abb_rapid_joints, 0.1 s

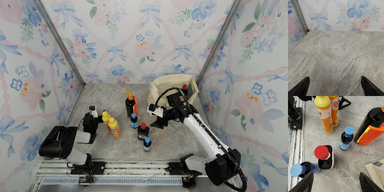R joints 23 71 66 -54 -39 -46, 228 -99 232, 13 73 -68, 98 -18 -1, 74. L joints -2 88 13 59 -8 -1, 362 311 93, 95 10 -29, 10 -100 -2, 92. Camera -126 -41 889, 63 0 -78, 0 -100 1
T_ROB_R: MoveAbsJ [22.5,71.3,66.4,-54.5,-38.5,-46.4], vmax, fine, tool0;
T_ROB_R: g_MoveTo 74.1;
T_ROB_L: MoveAbsJ [-2.0,88.0,12.9,59.0,-8.3,-0.6], vmax, fine, tool0;
T_ROB_L: g_MoveTo 92.2;

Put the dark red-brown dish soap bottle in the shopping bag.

T_ROB_R: MoveAbsJ [22.7,71.4,66.5,-56.0,-39.3,-46.4], vmax, fine, tool0;
T_ROB_R: g_MoveTo 75.2;
